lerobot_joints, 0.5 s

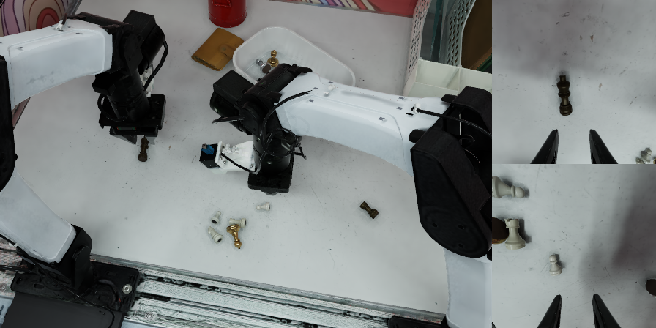R joints 57 118 90 -64 2 -35, 215 13 58, 3 -5 -100, 100 3 2, 30. L joints -10 90 58 -56 0 -18, 260 257 69, 1 0 -100, 14 -99 0, 32. Camera -121 3 717, 48 8 -87, 17 -98 1
{"right_j1.pos": 56.9, "right_j2.pos": 118.1, "right_j3.pos": 90.2, "right_j4.pos": -63.8, "right_j5.pos": 2.0, "right_j6.pos": -35.1, "right_grip.pos": 33, "left_j1.pos": -10.2, "left_j2.pos": 90.4, "left_j3.pos": 57.8, "left_j4.pos": -56.4, "left_j5.pos": -0.2, "left_j6.pos": -17.5, "left_grip.pos": 36}

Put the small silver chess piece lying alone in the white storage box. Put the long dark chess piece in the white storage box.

{"right_j1.pos": 58.9, "right_j2.pos": 115.2, "right_j3.pos": 86.5, "right_j4.pos": -62.0, "right_j5.pos": -0.3, "right_j6.pos": -41.7, "right_grip.pos": 33, "left_j1.pos": -8.8, "left_j2.pos": 89.5, "left_j3.pos": 55.9, "left_j4.pos": -56.4, "left_j5.pos": 0.0, "left_j6.pos": -17.2, "left_grip.pos": 37}
